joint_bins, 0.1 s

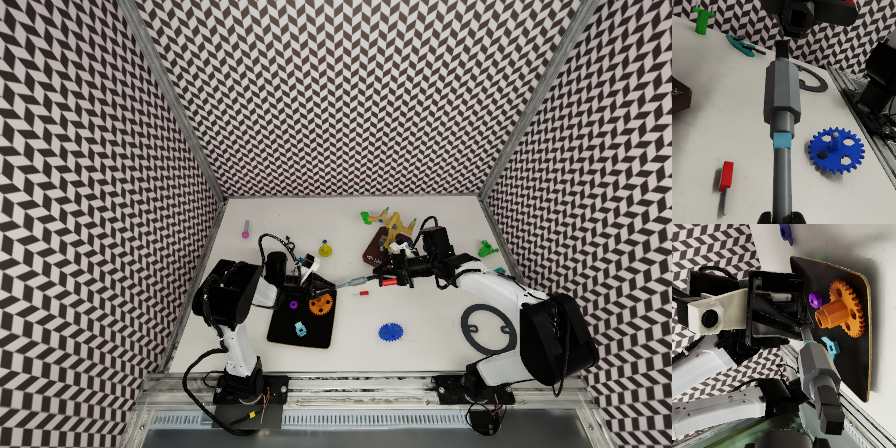R joints 19 84 49 -14 -61 57, 268 -56 169, 3 93 -38, -22 -36 -91, 22. L joints -11 106 30 50 81 6, 260 85 96, -6 -100 -7, -93 3 35, 9. Camera -120 56 881, 63 1 -78, 0 -100 -2

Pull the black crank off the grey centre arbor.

128 128 128 128 128 128 0 128 127 128 125 128 130 0
